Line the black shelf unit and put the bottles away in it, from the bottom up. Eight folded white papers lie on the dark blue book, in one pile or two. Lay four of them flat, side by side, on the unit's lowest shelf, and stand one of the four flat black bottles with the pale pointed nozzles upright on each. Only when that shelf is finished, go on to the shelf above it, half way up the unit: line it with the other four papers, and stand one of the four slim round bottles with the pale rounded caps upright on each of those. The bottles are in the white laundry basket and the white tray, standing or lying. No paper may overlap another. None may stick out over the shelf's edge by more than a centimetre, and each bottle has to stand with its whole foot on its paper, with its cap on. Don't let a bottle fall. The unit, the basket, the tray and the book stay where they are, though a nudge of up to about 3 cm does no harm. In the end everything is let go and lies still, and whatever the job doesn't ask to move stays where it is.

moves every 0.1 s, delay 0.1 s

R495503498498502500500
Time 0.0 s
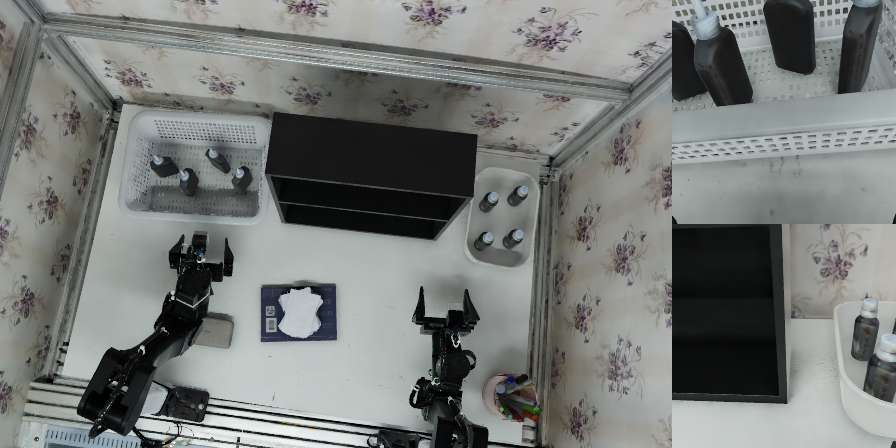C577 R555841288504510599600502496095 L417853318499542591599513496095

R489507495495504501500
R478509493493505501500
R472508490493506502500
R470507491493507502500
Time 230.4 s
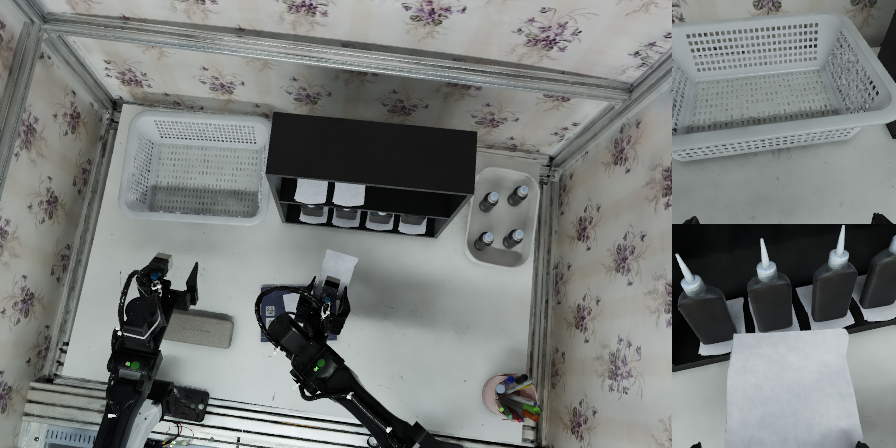C577 R493831290523547585596505471066 L409824299517543589598500481075

R523460517505493499500
R521459517506493499500
R520457518506492500500
R518453519507492500500
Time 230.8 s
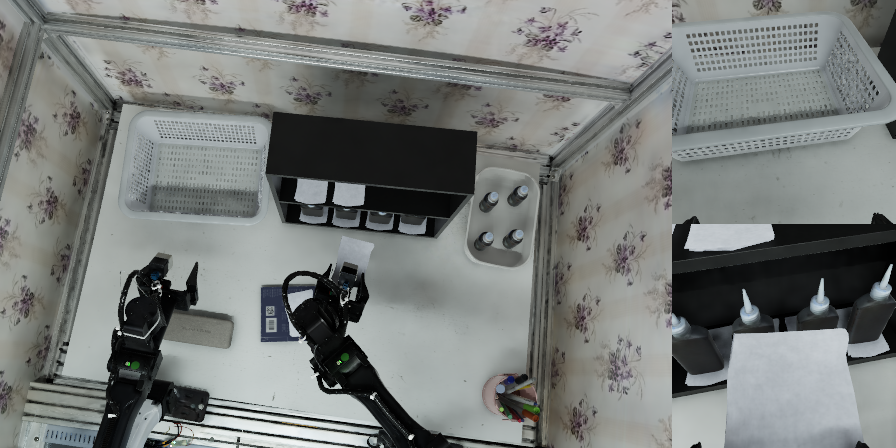C577 R501823296521546586597503474066 L409824299517543589598500481075

R518451521508491501500
R517449521509491501500
R518456524507490500500
R517461526506489499500
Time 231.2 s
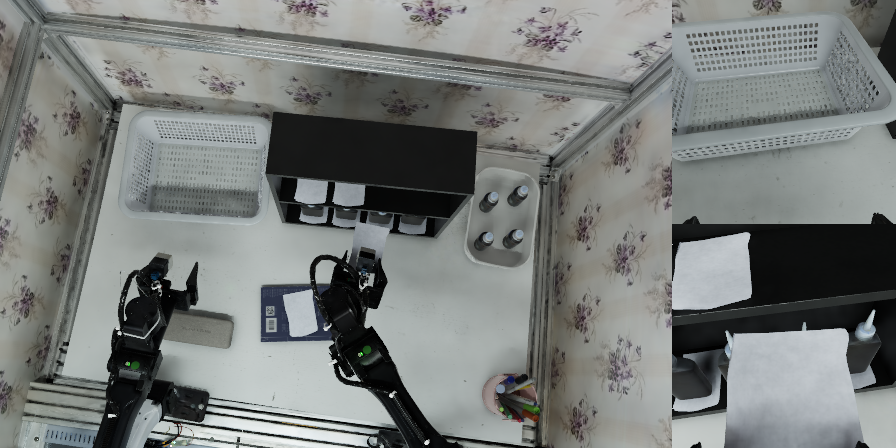C577 R510815303518545587598503479066 L409824299517543589598500481075

R516474530503490499500
R514485530501490498500
R506494525500491498500
R502499523499492498500
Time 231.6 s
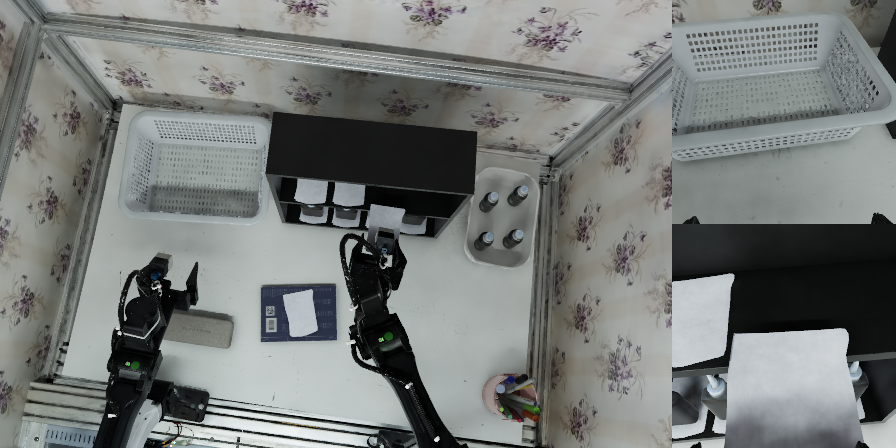C577 R518810311514546588599502483066 L409824299517543589598500481075

R500495521501493499500
R499491520502494500500
R500490518503495500500
R501490514503496499500
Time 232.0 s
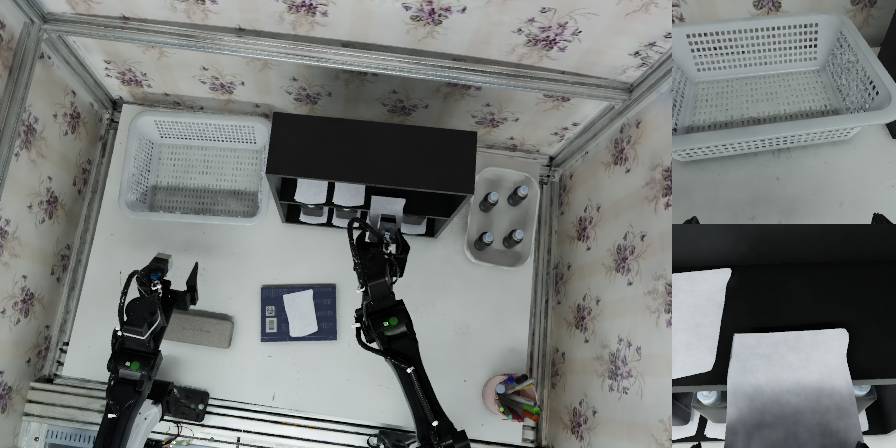C577 R519813317510550586599500488066 L409824299517543589598500481075

R500490513503497499500
R499490512504497499500
R499490513504498500500
R500491513504498500500
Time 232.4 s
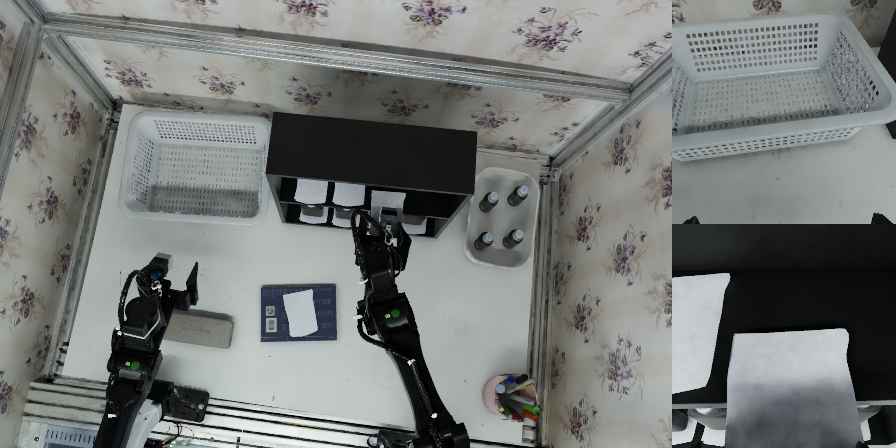C577 R519814320509551586599500490066 L409824299517543589598500481075

R500489513505498500500
R500488510505498500500
R499486508506498500500
R498484507506499500500
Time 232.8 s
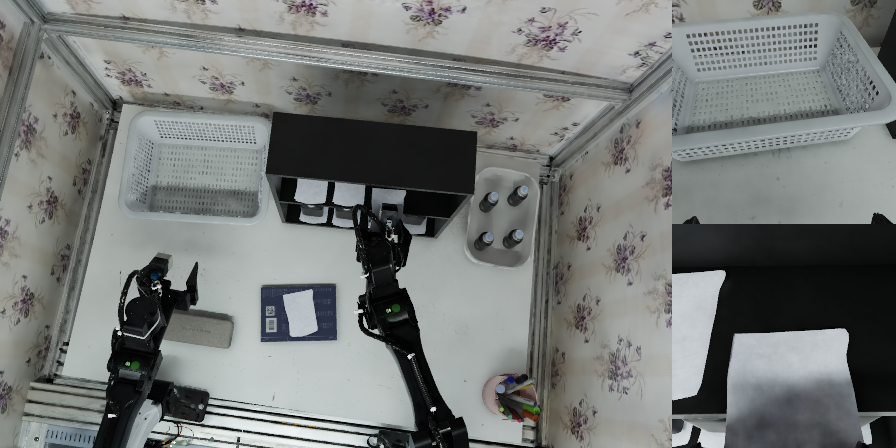C577 R520816322509552585600499490066 L409824299517543589598500481075

R498484507506499500500
R498484507506499500500
R499486506506499500500
R499487505505499500500
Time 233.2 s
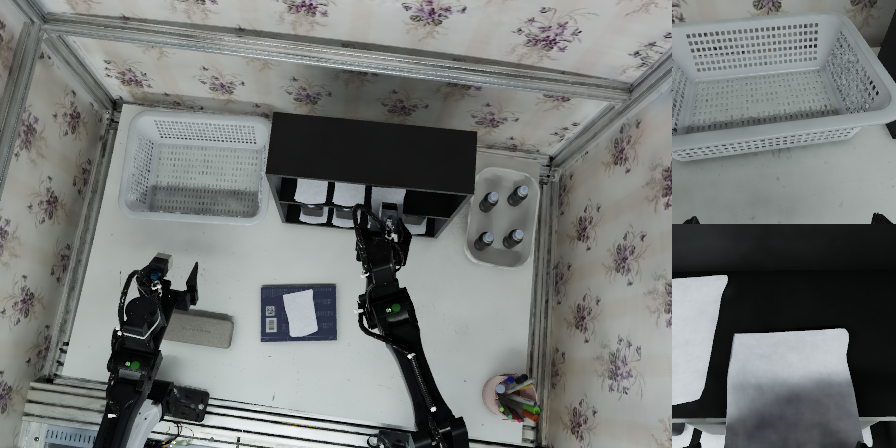C577 R519815322508551586600500491066 L409824299517543589598500481075

R499489504505499500500
R500492503503500500500
R500495502
R500498500
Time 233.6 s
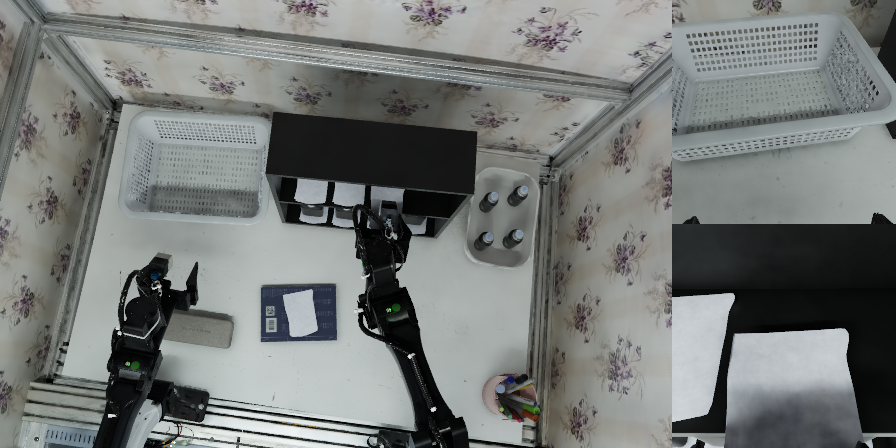C577 R519812323508548587600500491066 L409824299517543589598500481075

hold
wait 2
R501501504
R501501510500500500500
R502503518
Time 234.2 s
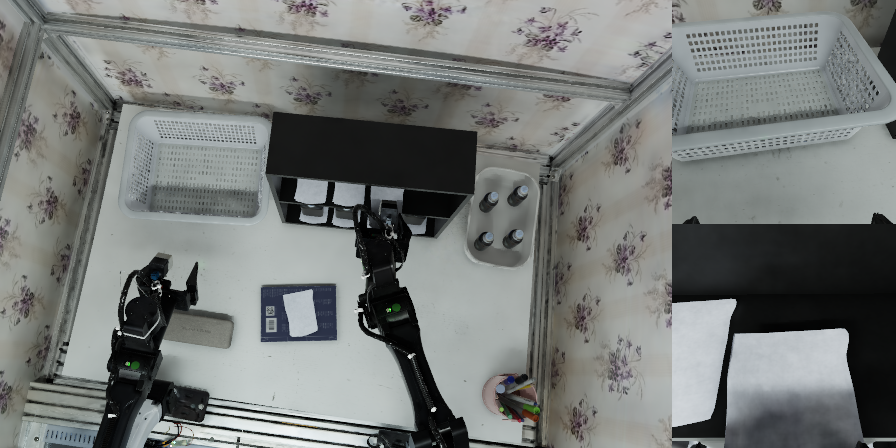C577 R519811324508547588600500491066 L409824299517543589598500481075

R503507521499501500500
R502508516
R501508514
R500506512
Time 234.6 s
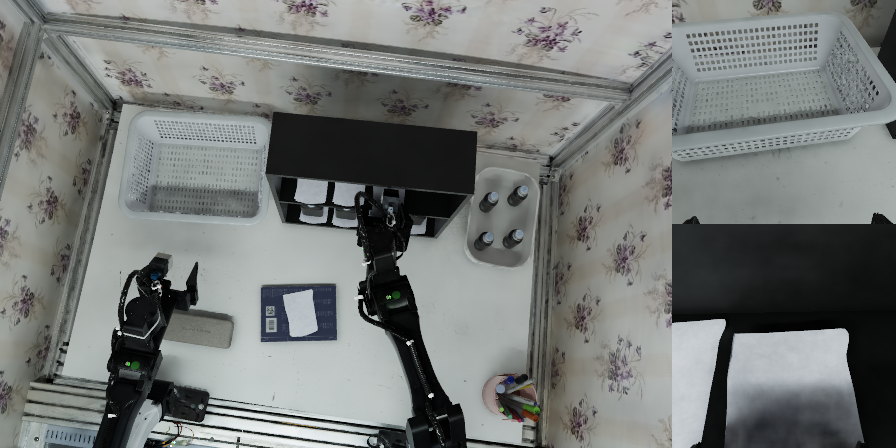C577 R520812330509547588599500489066 L409824299517543589598500481075

R500505512
R501505511500500500500
R500505508
R499506507
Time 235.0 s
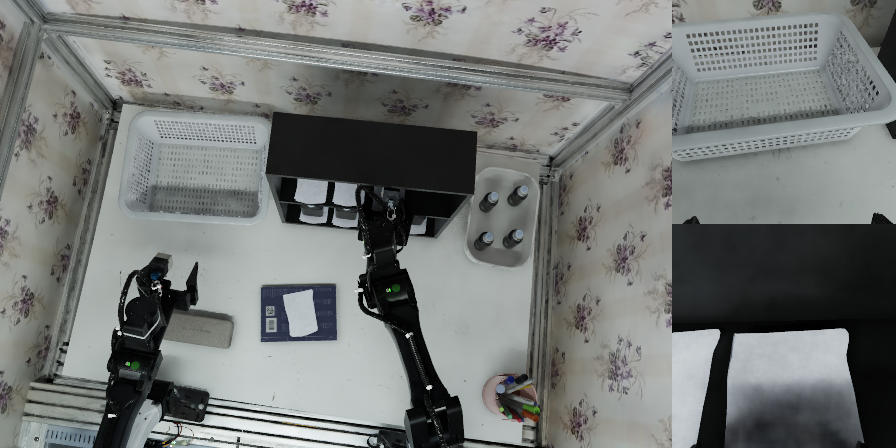C577 R521813333510547588599500489066 L409824299517543589598500481075

R499507507
R500509508
R500508506
R500506504
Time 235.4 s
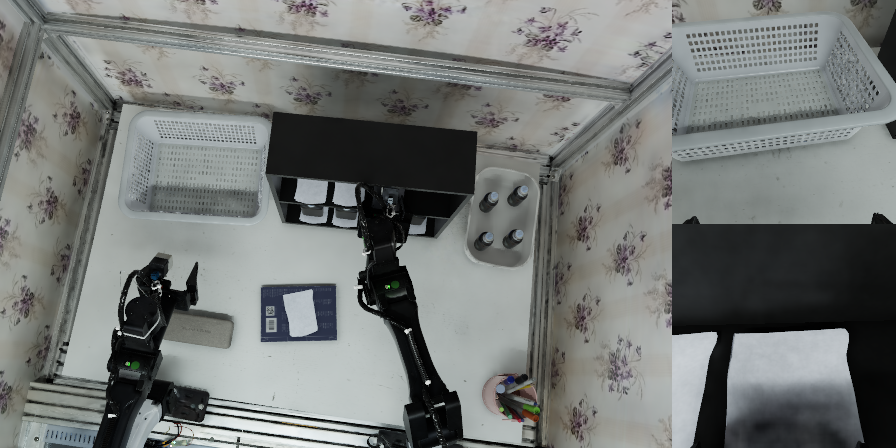C577 R521815335510547588599500489066 L409824299517543589598500481075

R498503503
R498503502
R498503502
R499503502
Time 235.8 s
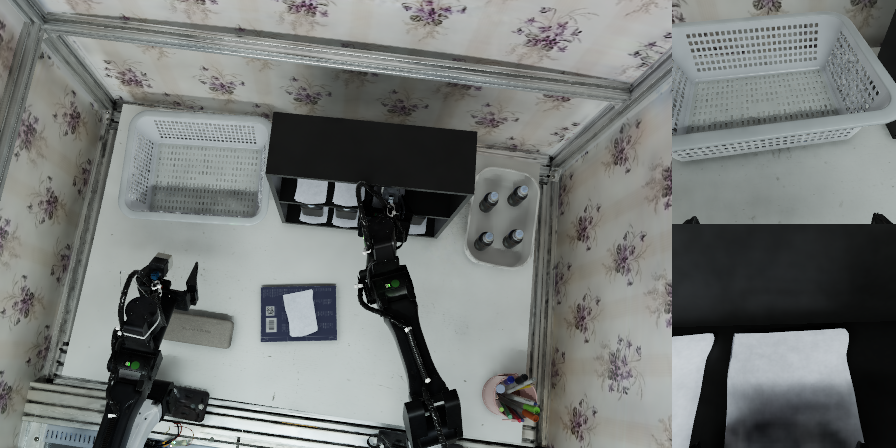C577 R521815335510546588599500488066 L409824299517543589598500481075

R499503501
R499503501
hold
hold
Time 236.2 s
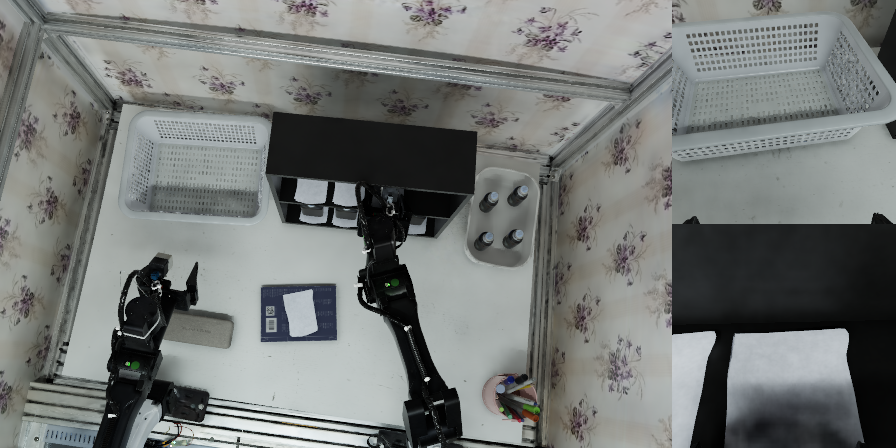C577 R520816336510547588599500489066 L409824299517543589598500481075

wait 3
R500499500500501500514
R500500500499501500508
hold
hold
